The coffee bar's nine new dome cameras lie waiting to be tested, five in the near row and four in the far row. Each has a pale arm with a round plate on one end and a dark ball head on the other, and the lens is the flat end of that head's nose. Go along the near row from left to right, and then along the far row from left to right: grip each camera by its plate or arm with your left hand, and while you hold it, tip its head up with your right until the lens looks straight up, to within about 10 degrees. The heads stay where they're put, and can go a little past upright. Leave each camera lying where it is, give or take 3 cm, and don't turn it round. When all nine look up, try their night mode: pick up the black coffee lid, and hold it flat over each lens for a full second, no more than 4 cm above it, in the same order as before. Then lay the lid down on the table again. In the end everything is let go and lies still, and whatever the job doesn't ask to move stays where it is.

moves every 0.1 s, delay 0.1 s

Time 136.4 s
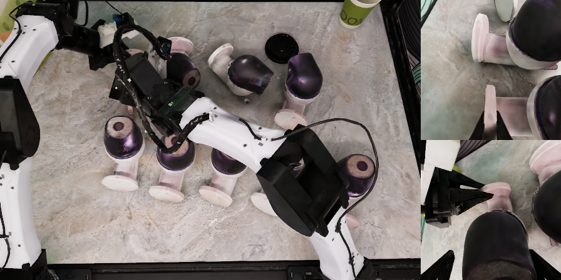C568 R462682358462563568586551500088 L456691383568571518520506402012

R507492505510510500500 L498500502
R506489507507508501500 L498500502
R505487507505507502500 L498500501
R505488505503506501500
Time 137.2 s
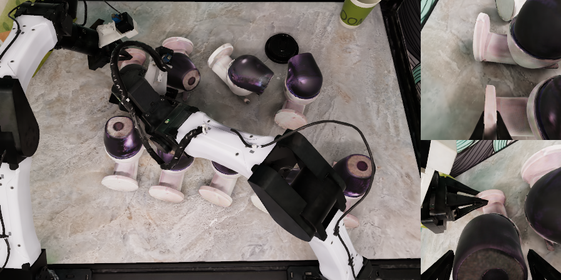C568 R464682359468557576586551498088 L456691383568571519520507402012

R500493500
R499494499
R499494499
R499494499
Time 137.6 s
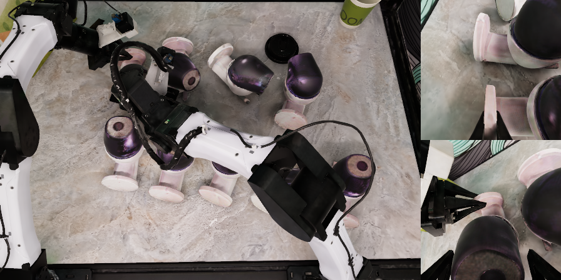C568 R464681359469557577586551497088 L456691383568571519520507402012

R499494500
R499495500
R499497501
hold
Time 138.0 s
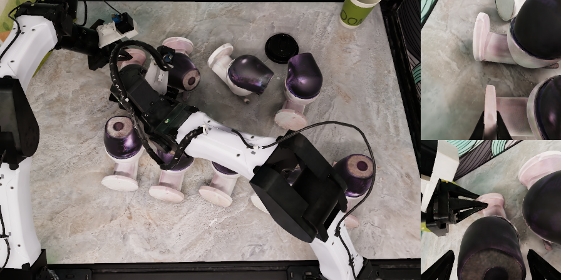C568 R464680359469556577586552497088 L456691383568571519520507402012

hold
hold
hold
R501502498499498499460
R503502497498497498460
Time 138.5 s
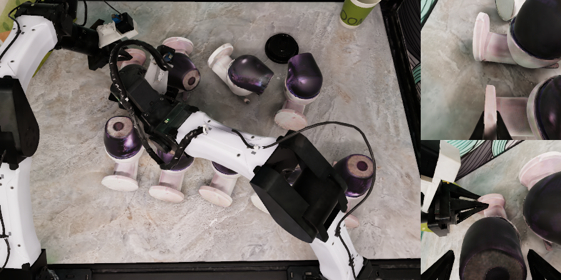C568 R464680359469556577586551497079 L456691383568571519520507402012

R506511495492491491479
R508521492485485483479
R508522490480478476479
R510524489477474471490 L500500503
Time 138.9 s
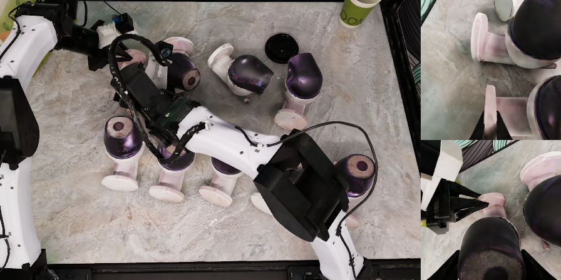C568 R464679359468562572589546500070 L456691382569570518520505402012

R506524492479474472490 L498503504
R503523495481476474490 L496506505
R498516499488482482490 L496507504
R492509504494488490490 L497507504
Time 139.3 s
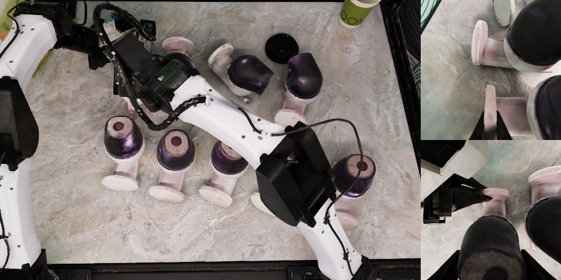C568 R463677360470577556595527514070 L457689382570569518520505402012

R494509502497492495490 L497507503
R495510501498495498490 L498507503
R496509501499496499490 L498507502
R496509501499496500490 L498507502
